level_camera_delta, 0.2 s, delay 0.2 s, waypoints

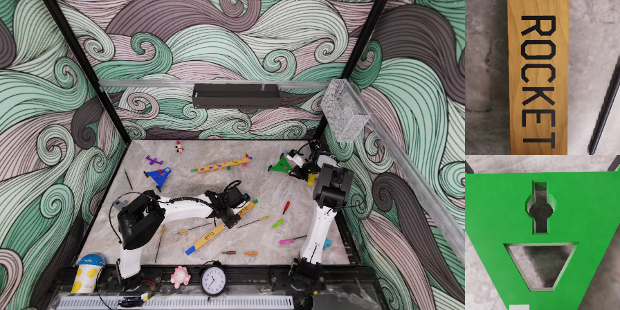R 326 867 629, -48 80 37, 66 5 75, 38. L 10 858 368, 29 94 21, 61 -1 -79, 26. Camera 896, 1 76 65, 100 -1 0

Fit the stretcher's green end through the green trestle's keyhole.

R501472509508499500462 L513496576501459500474
